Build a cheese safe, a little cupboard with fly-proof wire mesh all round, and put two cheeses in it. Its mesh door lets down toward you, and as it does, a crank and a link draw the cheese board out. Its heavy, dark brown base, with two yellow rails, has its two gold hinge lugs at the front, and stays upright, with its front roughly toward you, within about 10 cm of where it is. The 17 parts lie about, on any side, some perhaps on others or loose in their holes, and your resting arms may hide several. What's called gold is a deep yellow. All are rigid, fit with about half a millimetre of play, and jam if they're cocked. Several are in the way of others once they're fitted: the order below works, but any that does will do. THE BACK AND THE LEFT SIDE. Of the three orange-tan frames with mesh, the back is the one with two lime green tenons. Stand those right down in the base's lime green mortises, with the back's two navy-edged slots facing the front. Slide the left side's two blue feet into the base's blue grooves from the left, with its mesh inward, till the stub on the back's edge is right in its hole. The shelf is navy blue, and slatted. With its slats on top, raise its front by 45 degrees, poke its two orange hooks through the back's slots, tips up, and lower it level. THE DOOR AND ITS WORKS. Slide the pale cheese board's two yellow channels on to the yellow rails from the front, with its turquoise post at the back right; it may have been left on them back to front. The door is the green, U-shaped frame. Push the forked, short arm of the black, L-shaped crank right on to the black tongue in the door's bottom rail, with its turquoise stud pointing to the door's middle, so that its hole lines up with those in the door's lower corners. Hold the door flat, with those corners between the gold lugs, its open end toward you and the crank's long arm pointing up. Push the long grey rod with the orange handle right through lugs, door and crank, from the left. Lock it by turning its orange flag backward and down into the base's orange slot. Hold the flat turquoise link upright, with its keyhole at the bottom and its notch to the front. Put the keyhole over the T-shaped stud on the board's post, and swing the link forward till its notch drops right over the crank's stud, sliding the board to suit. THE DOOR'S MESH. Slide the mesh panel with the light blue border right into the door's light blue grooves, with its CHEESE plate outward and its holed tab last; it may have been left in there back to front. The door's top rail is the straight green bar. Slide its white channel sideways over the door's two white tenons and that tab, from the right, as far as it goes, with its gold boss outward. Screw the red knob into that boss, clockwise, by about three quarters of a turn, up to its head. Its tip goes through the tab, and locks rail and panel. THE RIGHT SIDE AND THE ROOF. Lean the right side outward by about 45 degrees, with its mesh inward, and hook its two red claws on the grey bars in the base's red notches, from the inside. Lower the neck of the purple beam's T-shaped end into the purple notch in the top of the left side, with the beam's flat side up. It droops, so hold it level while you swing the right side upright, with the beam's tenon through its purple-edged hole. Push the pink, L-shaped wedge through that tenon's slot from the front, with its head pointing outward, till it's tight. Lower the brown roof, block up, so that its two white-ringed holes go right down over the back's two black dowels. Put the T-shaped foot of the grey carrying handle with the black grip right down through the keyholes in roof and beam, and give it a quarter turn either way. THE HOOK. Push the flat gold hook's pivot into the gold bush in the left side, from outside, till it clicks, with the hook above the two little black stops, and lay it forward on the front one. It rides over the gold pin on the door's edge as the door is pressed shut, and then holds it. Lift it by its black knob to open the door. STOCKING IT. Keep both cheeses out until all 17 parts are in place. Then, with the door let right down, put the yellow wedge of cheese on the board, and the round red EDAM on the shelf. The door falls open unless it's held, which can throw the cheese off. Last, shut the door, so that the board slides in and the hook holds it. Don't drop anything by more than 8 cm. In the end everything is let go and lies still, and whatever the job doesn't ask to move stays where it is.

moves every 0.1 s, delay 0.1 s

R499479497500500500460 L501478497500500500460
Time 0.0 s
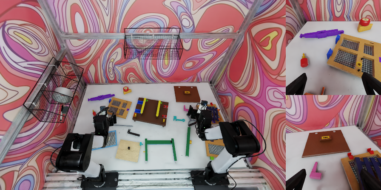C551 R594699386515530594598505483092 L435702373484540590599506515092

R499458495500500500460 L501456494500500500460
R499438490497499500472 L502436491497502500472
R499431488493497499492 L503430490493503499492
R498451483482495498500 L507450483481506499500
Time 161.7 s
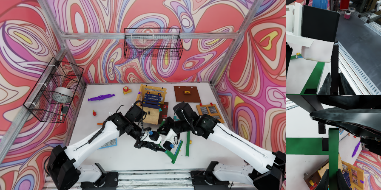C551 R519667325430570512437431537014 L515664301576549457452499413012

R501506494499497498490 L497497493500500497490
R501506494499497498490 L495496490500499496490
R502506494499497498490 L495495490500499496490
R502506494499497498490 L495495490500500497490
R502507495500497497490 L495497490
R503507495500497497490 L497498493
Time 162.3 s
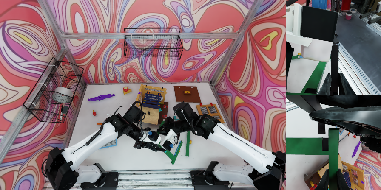C551 R519666325429570511438431538014 L515663301577548459453500412012

R503507495500497497490 L497497496
R503508495500497497490 L498497497
R503508495500497497490 L498497498
R503507495500497497490 L499497499
R503508495500497497490 L500497500
R503508495500497497490 L500497500
R503508495500497497490 L500497500
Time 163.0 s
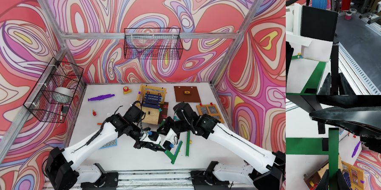C551 R519666325429570511438431538014 L515663301577548459453500412012

R503508494500497497490 L500497500
R503508494500497497490 L500497500
R503508494500497497490 L500497500
R503507494500497497490 L500497500
R503508494500497497490 L500497500
R502507494500497497490 L500497500
R502507494500496497490 L500497500
R503507494500496497490 L497496499499501498490
R503508494500497497490 L495494497498502497490
R502507494500496497490 L493494496498503497490
R503508493499496497490 L494494496498503497490
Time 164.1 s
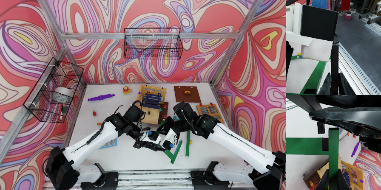C551 R519666325429569513439430537014 L515663301577548458452500412012

R504510492499496496490 L495495495498503498490
R505511491498496495490 L497495496498502498490
R505511491498496495490 L499495498498502498490
R505511491498496495490 L500495499497502498490
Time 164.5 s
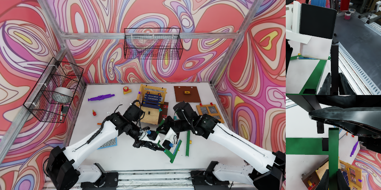C551 R518665326428568513439429537014 L514663302577548458452500412012

R505511491498496495490 L500495501498502498490
R505511491498496495490 L501495501498501498490
R505511491499496496490 L501495502
R504511491498496496490 L501495502500500497490
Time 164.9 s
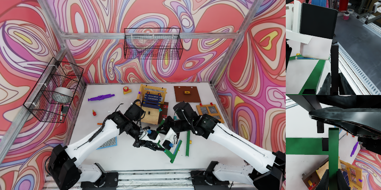C551 R519666325428569513439430537014 L514663302576548456450498413012

R504511491498496496490 L501495502500500497490
R504511491498496496490 L501495502500500497490
R504511491498496496490 L501495502500500497490
R504511491498496496490 L501495502500500497490
R504511491498496496490 L501495502500500497490
R504511491498496496490 L501495502500500497490
R504511491498496496490 L501495502500500497490
R504511491498496496490 L498494500
R504511491498496496490 L496493498
R504511491498496496490 L494492497501501498490
R504511491498496496490 L494493497
R505511491498496496490 L495493497
R505512490498495495490 L497494498
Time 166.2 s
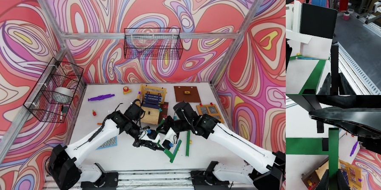C551 R518665326428568513440429537014 L514663302576548456450499413012

R505512490498495495490 L498494500
R505512490498495495490 L499494501
R506513490498495495490 L500494502
R506513490498495495490 L500495503
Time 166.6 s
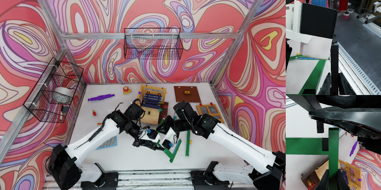C551 R518665326428568514440429537014 L514663302576548455450498413012

R506514489498495495490 L500495503
R505513489498495495490 L500495502
R505513489498495495490 L500495502
R505514489498495495490 L500495502
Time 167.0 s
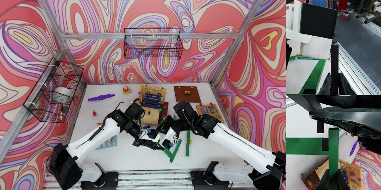C551 R518665326428568514440429537014 L514663302575548455450498414012

R505514489498495495490 L500495502
R505514489498495495490 L500495502
R505513489498495495490 L500495502
R505513489498495495490 L500495502
R505513489498495495490 L500495502
R505514489498495495490 L498494500
R505513489498495495490 L496493498501501499490
R505514489498495495490 L494492497
R505514488498495495490 L495492497
R506515488498495494490 L495494496
R507515488497495494490 L497494498
R507515488497495494490 L498494500
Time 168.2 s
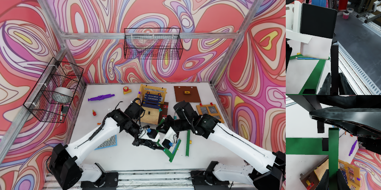C551 R518664326427567514441428537014 L513662303575549455450499414012

R507516488497495494490 L499494501
R507516488497495493490 L500495502
R507516488497495493490 L501495503
R507516488497495493490 L501495503501501497490
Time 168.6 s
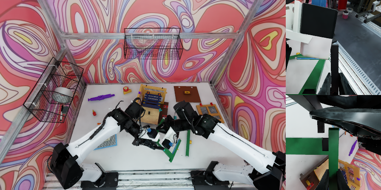C551 R518664326427567514441428537014 L513662303574549455449498414012

R507516488497495494490 L501495503501500497490
R506515488497495494490 L501494503501500497490
R506515487497495494490 L501494503501500497490
R506515488497495494490 L501494503501500497490
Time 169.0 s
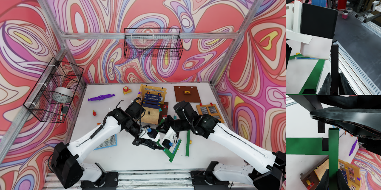C551 R518664326428567514441428537014 L513662303574549454449497414012

R506515488497495494490 L501494503501500497490
R506515488497495494490 L501494503501500497490
R506515488497495494490 L501494503501500497490
R506515488497495494490 L501494503501500497490
R506515487497495494490 L501494504502500497490
R506515488497495494490 L502494505502500497490
R506515488497495494490 L502494506502500497490
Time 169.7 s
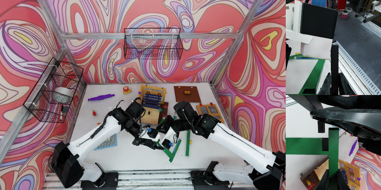C551 R518664326428567514441428537014 L513662303574550454448497414012

R506515488497495494490 L502494506502500497490
R506515487497495494490 L503494507502499497490
R506515487497495494490 L503493507502499496490
R506515487497495494490 L503493508502499496490
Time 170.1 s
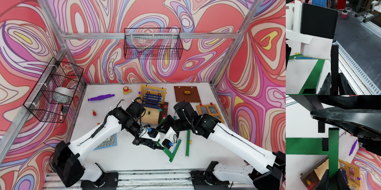C551 R518664327428567515441428537014 L513662303573550453448497415012

R506515487497494494490 L504493509502499496490
R506515487497494494490 L504493510502499496490
R505515486497494494490 L504493510502499496490
R505515485497494494490 L504492509502499496490
R504515485497494494490 L504492509502499496490
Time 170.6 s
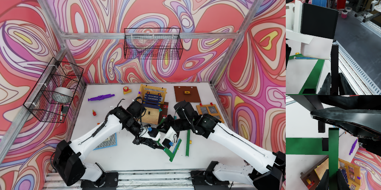C551 R519664327428568515441428537014 L514662303573550453447496415012

R504515485497494494490 L504492508502499496490
R504515485497494494490 L504492508503499496490
R504515485497494494490 L504492508503499495490
R504515485497494494490 L504492508503499495490
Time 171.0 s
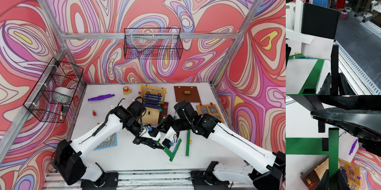C551 R519664327428568515441428537014 L514662303572550452447496415012

R504515485497494494490 L504492508503498495490
R504515485497494494490 L504492508503498495490
R504515485497494494490 L503494506502499496490
R504515485497494494490 L503496503502500497490
R504515485497494494490 L502498502501500499490
R504515485497494494490 L502499500
R504515485497494494490 L499497498501500498490
R504515485497494494490 L496495496502499496490
R504515485497494494490 L495494494502499495490
R504515485497494494490 L494493493502498495490
R504515485497494494490 L494493493501499496490
R505516486497494494490 L494494494501499496490
R506517486497494494490 L496495496500500497490
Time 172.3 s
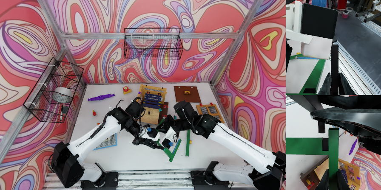C551 R518664327428567515441428538014 L513662303574550454448498414012

R506517486497494494490 L498495498500500497490
R506517486497494494490 L499495500500500497490
R506517486497494494490 L499495501
R506517486497494494490 L500495501500500497490
R506517486497494494490 L500494502500500497490
R506517486497494494490 L500494502500500497490
R506517486497494494490 L500494502500500497490
R506517486497494494490 L500495502500500497490
R506517486497494494490 L500495502500500497490
R506517486497494494490 L500495502500500497490
R506517486497494494490 L500494502500500497490
R506517486497494494490 L500494502500500497490
R506517486497494494490 L500495502500500497490
R506517486497494494490 L498494499500501497490
R506517486497494494490 L496494497500501497490
R506517486497494494490 L495493496499501497490
R506517486497494494490 L495493496499501497490
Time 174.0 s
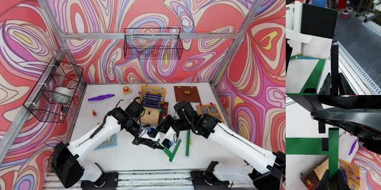C551 R518664327428567515441428538014 L513662303574550455448499414012

R506517486497494494490 L495493496499501497490
R506517486497494494490 L497493497499501497490
R504514488497495495490 L499494500
R505517488495497494490 L500496502
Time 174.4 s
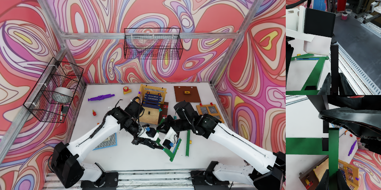C551 R518664326427567514440428534014 L513661303575547453448499415012

R505518489494498494490 L501498503
R506519489494498493490 L501498504
R506519489494498493490 L502498504
R506519489494498493490 L502498504
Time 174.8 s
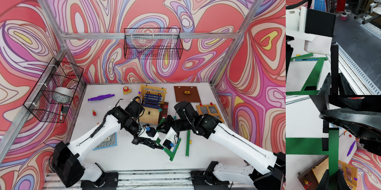C551 R518663326427567515440427533014 L513660303574547452447498415012

R506519489494498494490 L502498505
R506519489493498494490 L501498505
R506519488493499493490 L502498504
R506519488493499493490 L501498504
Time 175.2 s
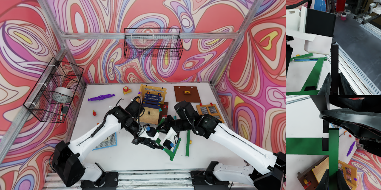C551 R518663326427567515440427532014 L513660303574547452447498415012

R506519488493499494490 L501498505
R506519489493499494490 L501498504
R506519489493499494490 L501498505
R506519489493499493490 L501498500504498499490
R506519489493499493490 L501498496505497500490
R506519489493499493490 L501499494506496500490
R506519489493499493490 L501500493507496500490
R507520491494500493490 L501501495506497501490
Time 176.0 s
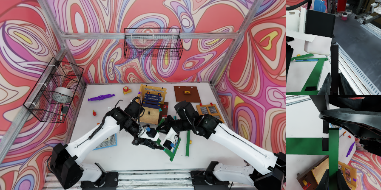C551 R518663325426566513440426532014 L513659302575548455449500414012

R508521493494501492490 L500503497505498501490
R508522494494501492490 L500504502504498501490
R508522495494501491490 L500504505504498501490
R508522495494501491490 L501504506504498501490
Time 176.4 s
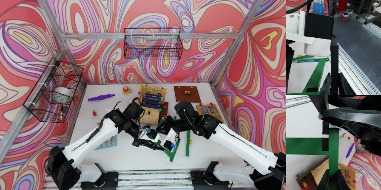C551 R518663325425566512440426531014 L514659301576548456449500414012

R508522495494501492490 L502504507504498501490
R508522495494501492490 L502504508504498501490
R508522495494501491490 L503504508504498501490
R508522495494501491490 L503504508504498501490
R508522495494501492490 L503504508504498501490
R508522494494502492490 L502504508504498501490
R508522494494502492490 L502504508504498501490
R508522495494502492490 L502504508504498501490
R508522495494502492490 L502504508504498501490
R508522494494502492490 L502503508504498501490
R508522494494502492490 L502503508504498501490
R508522494494502492490 L502503503504498502490
R508521494494502492490 L501502499504497502490
R508522495494502492490 L501502499504497503490
R508522495494502492490 L500501497503496503490
R507522496494502492490 L498501495503496503490
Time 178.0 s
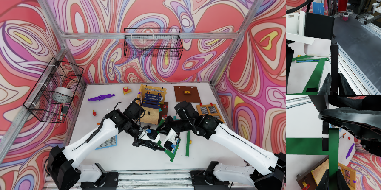C551 R518662324425565511440426531014 L514659301575548456450500414012

R508522497494503491490 L498502495504496503490
R508523498495503491490 L498503497504497502490
R509523499495503491490 L498503498504498502490
R509523499495504491490 L499504501504498502490
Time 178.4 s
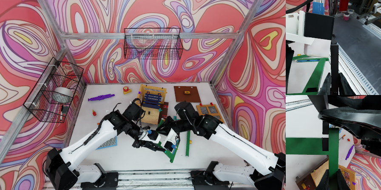C551 R517662323424565510440426531014 L514658300576549457451499413012

R509523499495504490490 L500504504504498502490
R509523500495504490490 L500504505504498501490
R509523500495504490490 L501503506504498501490
R509523499495504490490 L501503507504498501490
R509523499495504490490 L502503507504498501490
R509523499495504490490 L502503507504498501490
R509523499495504491490 L502503507504498501490
R509523499495504491490 L502503507504498501490
R509523499495504491490 L502503507504498501490
R509523499495504490490 L502503507504498501490
R509523500495504490490 L501503507504498501490
R509523500495504490490 L501503507504498501490
R509523499495504491490 L501503507503498501490
R509523499495504491490 L502502506503498502490
R509523499495504491490 L503502506503498502490
R509523499495504491490 L504501506503497502490
R509523499495504491490 L505501507502497502490
R508523499495504491490 L505500507502497502490
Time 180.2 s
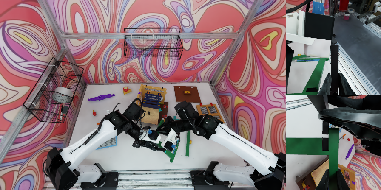C551 R517662324425565510440426530014 L514659300576550458451499413012

R508523498494504491490 L506499507501496502490
R508523498494504491490 L506499508501496502490
R508523498494504491490 L506498509501496502490
R508522498494504491490 L506498509501496501490
